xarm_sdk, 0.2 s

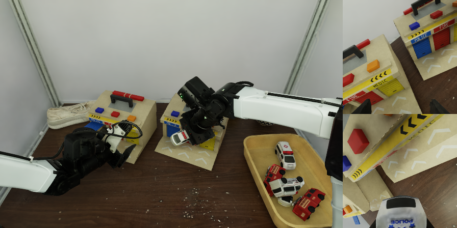R 346 -49 163, 44 25 -86, -74 -44 -51, 39. L 336 158 151, 82 -49 -29, -57 -72 -39, 65. Camera -177 16 669, 78 -1 -63, -1 -100 0
right.set_servo_cartesian([345.9, -49.4, 163.0, -149.7, -0.4, -59.2])
right.set_gripper_position(374)
left.set_servo_cartesian([335.5, 158.0, 150.5, -126.3, -60.8, -88.0])
left.set_gripper_position(630)

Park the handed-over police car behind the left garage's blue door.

right.set_servo_cartesian([359.0, -16.6, 161.6, -147.2, -5.6, -54.6])
right.set_gripper_position(0)
left.set_servo_cartesian([317.0, 136.5, 152.3, -111.7, -58.8, -102.8])
left.set_gripper_position(633)
